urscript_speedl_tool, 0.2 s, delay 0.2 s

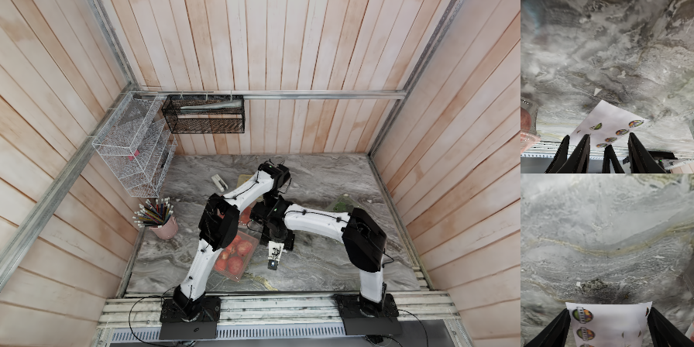R 63 840 329, 2 100 -1, -98 2 22, 75. L 57 808 426, 15 96 -23, 93 -6 38, 36. Camera 901, 0 77 64, 100 0 0

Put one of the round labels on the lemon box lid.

speedl(in_tool([0.001, 0.000, -0.002, 0.00, 0.00, 0.00]), a=5) # right
rq_move(58) # right
speedl(in_tool([0.000, -0.002, 0.006, 0.01, 0.00, -0.01]), a=5) # left
rq_move(160) # left
